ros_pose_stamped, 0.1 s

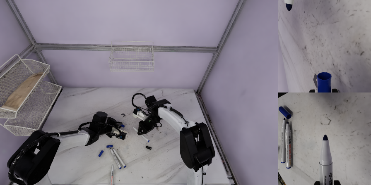R 327 -78 93, -16 50 -85, 61 -63 -49, 12. L 393 47 60, 53 -60 -60, -56 29 -78, 13. Camera -43 -49 823, 68 -3 -73, -1 -100 2
right_pose: {position: {x: 0.3275, y: -0.0782, z: 0.0925}, orientation: {x: -0.901, y: -0.334, z: -0.014, w: 0.275}}
right_gripper: {position: 0.0117}
left_pose: {position: {x: 0.3934, y: 0.0466, z: 0.0602}, orientation: {x: -0.411, y: 0.795, z: -0.434, w: 0.110}}
left_gripper: {position: 0.0125}

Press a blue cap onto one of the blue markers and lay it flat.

right_pose: {position: {x: 0.3286, y: -0.0776, z: 0.1023}, orientation: {x: -0.896, y: -0.338, z: -0.018, w: 0.288}}
right_gripper: {position: 0.0000}
left_pose: {position: {x: 0.3997, y: 0.0245, z: 0.1021}, orientation: {x: -0.332, y: 0.774, z: -0.516, w: 0.158}}
left_gripper: {position: 0.0000}
